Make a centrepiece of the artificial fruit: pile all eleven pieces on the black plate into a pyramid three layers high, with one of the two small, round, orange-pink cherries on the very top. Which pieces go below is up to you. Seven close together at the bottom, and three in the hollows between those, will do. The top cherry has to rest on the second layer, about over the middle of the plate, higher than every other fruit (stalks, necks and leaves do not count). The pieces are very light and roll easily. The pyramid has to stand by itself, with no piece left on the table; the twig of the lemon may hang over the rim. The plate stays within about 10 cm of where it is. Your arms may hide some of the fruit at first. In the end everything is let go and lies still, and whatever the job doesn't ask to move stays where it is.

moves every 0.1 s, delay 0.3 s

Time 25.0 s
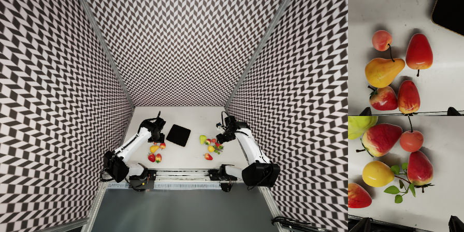C551 R594683333502600510595495531070 L468684334501599512600500494070

R506518499494493502500 L509517500493496500500
R505516498495494502500 L508514499494497500500
R505515497495496502500 L507513499495497500500
R506515497494496502500 L507511500495498500500
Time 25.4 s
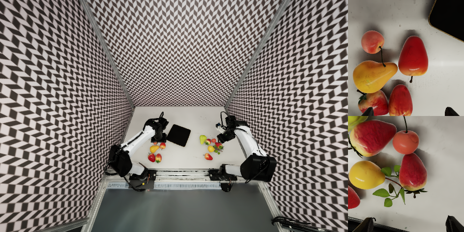C551 R598687335502600505593496537066 L471689336500600507600500499067

R506516496494496502500 L507510500495498500500
R505515496494496502500 L507510500495498500500
R503512495495497502500 L505508499496498500500
R501510494496498502500 L503505498497499499500
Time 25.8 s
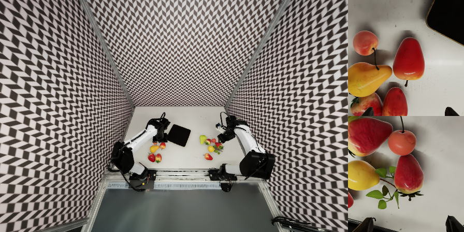C551 R600689336502600503591497541066 L473692337500600504600500501067

R500509494496499502500 L502504498
R500508493496499502500 L501504498
R500508493496499502500 L501504498
R500508493496499502500 L500504498
